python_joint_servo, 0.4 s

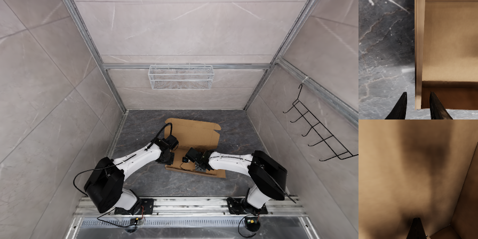R joints 54 102 54 -33 22 -29, 242 -79 15, 40 -9 -91, 90 -15 41, 0. L joints -37 89 56 -53 -4 -28, 227 142 66, 10 -2 -99, -16 -99 0, 30. Camera -51 66 801, 65 -1 -76, 0 -100 0
right.servo_j([0.946, 1.772, 0.944, -0.575, 0.386, -0.498])
right.gripper.move(0.000)
left.servo_j([-0.653, 1.545, 0.983, -0.923, -0.061, -0.489])
left.gripper.move(0.030)

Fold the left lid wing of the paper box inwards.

right.servo_j([0.945, 1.794, 0.925, -0.548, 0.330, -0.489])
left.servo_j([-0.546, 1.367, 0.915, -0.801, -0.031, -0.297])
left.gripper.move(0.031)
